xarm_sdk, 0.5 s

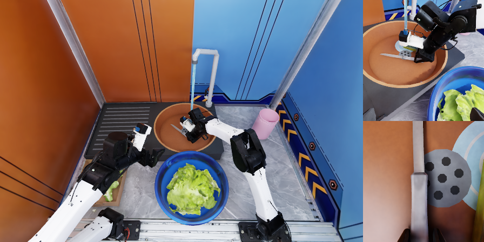R 463 -13 24, 29 30 -91, 71 -70 -1, 23. L 258 149 261, 67 -58 -46, -59 -80 15, 94. Camera -121 31 860, 65 1 -76, 1 -100 0
right.set_servo_cartesian([463.4, -13.3, 24.2, -179.5, -24.6, 45.2])
right.set_gripper_position(206)
left.set_servo_cartesian([258.0, 149.3, 260.6, 162.1, -61.2, -20.7])
left.set_gripper_position(850)

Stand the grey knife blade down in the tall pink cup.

right.set_servo_cartesian([462.7, -13.9, 37.8, -179.7, -25.0, 45.3])
right.set_gripper_position(155)
left.set_servo_cartesian([258.0, 149.3, 260.7, 162.2, -61.3, -20.7])
